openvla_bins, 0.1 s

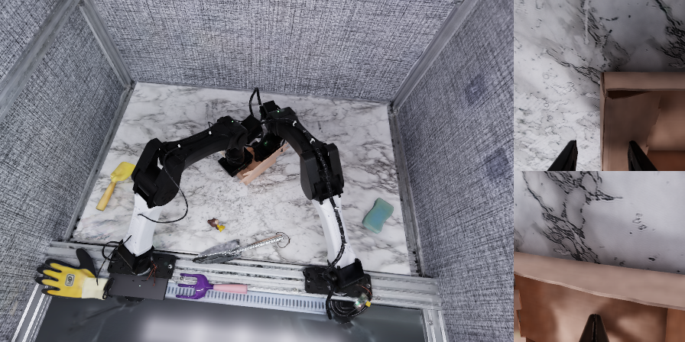R 1 -47 1037, -41 50 77, 67 -40 62, 0. L -70 0 978, -1 46 89, 75 -59 31, 42. Camera 915, 2 -46 -89

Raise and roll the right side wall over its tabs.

128 128 128 128 128 128 0 128 129 129 128 128 128 118
